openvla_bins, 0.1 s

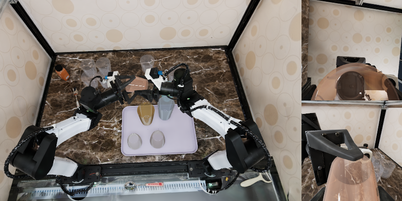R -46 -65 772, -97 -15 20, 23 -87 43, 65. L -67 -65 777, 90 -43 9, -15 -49 -86, 93. Camera 942, -1 -46 -89

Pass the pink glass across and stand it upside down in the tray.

132 130 127 128 128 127 64 124 130 128 128 128 129 253
